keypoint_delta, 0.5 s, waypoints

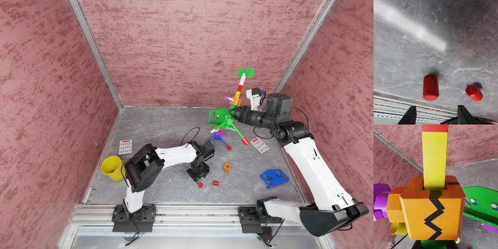R 211 468 455, -64 39 66, 72 62 33, 20. L 95 800 276, 24 94 -24, 81 -5 59, 46. Camera 863, 2 78 63, 100 -3 0

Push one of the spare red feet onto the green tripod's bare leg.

R500500500514512506486488494 L500505497496503496489498491
